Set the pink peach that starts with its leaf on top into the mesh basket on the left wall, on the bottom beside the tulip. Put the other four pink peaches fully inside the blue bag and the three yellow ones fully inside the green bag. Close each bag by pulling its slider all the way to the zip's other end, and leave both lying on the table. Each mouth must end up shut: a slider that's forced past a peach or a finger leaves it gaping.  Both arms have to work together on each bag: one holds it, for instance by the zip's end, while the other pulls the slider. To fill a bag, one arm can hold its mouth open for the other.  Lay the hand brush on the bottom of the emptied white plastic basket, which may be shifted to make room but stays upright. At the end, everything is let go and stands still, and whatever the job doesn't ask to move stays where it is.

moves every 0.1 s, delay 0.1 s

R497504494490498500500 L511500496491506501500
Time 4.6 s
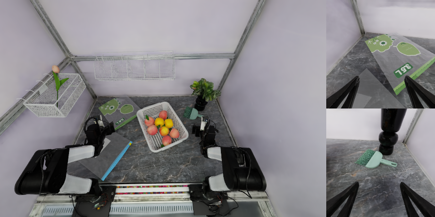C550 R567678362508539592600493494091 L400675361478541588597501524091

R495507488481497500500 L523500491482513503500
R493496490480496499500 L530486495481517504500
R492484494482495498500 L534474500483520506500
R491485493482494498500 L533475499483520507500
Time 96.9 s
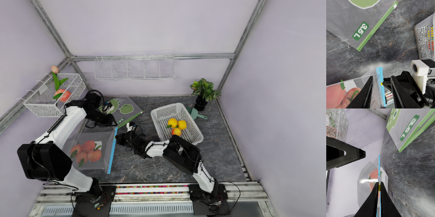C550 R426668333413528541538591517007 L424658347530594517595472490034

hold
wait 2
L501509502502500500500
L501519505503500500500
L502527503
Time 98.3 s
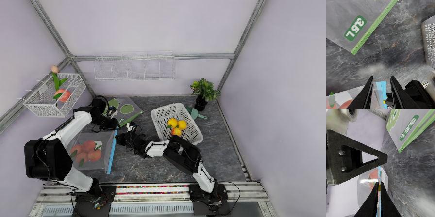C550 R426668333414529541538591517007 L426669347529594517595472489030

L500504497499499500491
L501504496499500499491
L502502495498500499491
L502501495498500499491
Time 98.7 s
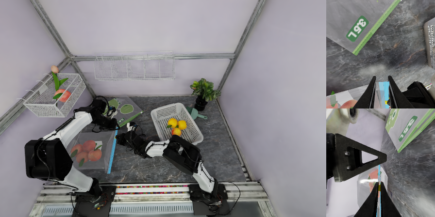C550 R427669333414529542539591516007 L426670348528594518596473490022

R499498500 L502500496498500499495
R499498500 L502500496499501499495
R499498500 L502500497499501499495
R499498499 L502500497499501499506
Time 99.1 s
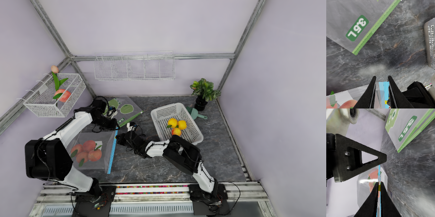C550 R427669333414530542539591516007 L426670348528594518596473490022

R499497500 L502499498
R499497500 L502499498
R499497500 L502499498
R499497500 L501499498
R499498500
R499498500
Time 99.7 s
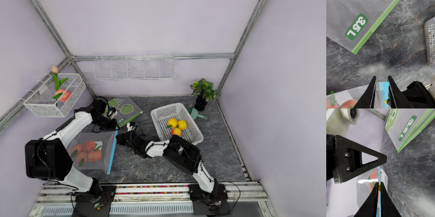C550 R427669333414530542539591516007 L426670347529594517596473490022

R499498500
R499498500
R499498500
R499498500
R499498500
R499498500
R499498500
hold
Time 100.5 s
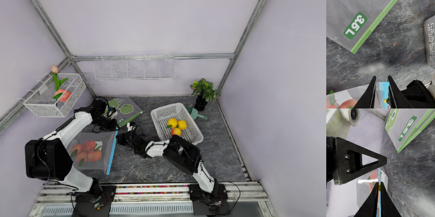C550 R427669333414529542539591516007 L426670347529594516595472490022

R499501492500501501500 L500501501
R499503484 L500502501501500499500
R499508471497502501500 L500504502501500498500
R498512458495501499500 L500507504502500497500
R498511462495500499500 L498505507503499498500
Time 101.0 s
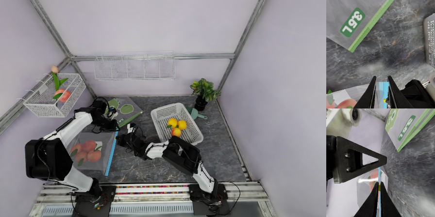C550 R427670330415528544538591514007 L427671344531594513595470490021

R497511457493499497500 L498506510505499498500
R496512452491498497500 L498507513506499498500
R498511459492498497500 L498506514506499498500
R497510454491498496500 L498506518508498498500
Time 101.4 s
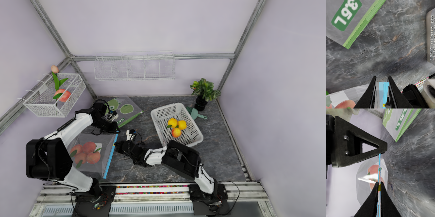C550 R426673320416531544539592510007 L427674342533594510594468490021

R497509450490497495500 L498508520509498498500
R498509457492497495500 L498507520508498498500
R498508453492497495500 L497508521509498498500
R497506450491497495500 L496510523509498498500
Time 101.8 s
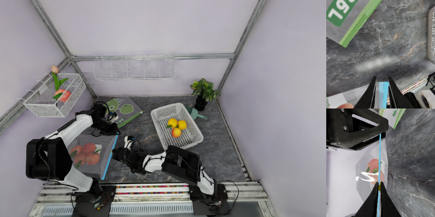C550 R425674311417535543541591504007 L427675341535593510593466490021

R497507444491497495500 L496515522509498498500
R497507441492497495500 L495517522509498498500
R498506455494497496500 L495514523509498499500
R498505460496497497500 L494512525510498500500
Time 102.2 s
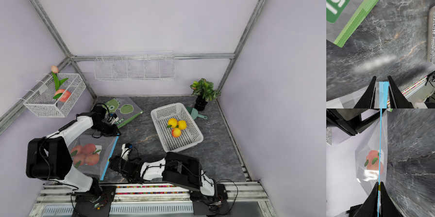C550 R423676298418540540543590498007 L427679340539592509592462491021

R498504465497497498500 L494511526510498501500
R498504465498497498500 L493512524510498501500
R497505467498497498500 L492512523509498501500
R498503475499497498500 L492510523509498501500
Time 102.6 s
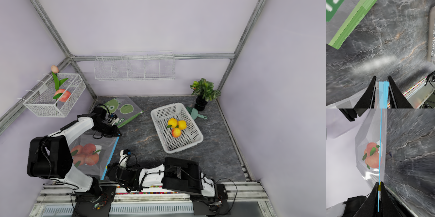C550 R423677290418542539544590497007 L428681341540591510591460490021

R498505480500497498500 L491510522509498502500
R499507483500498498500 L491511520508498503500
R499509483500498498500 L490512518507498503500
R499511483500498497500 L489513516506498504500
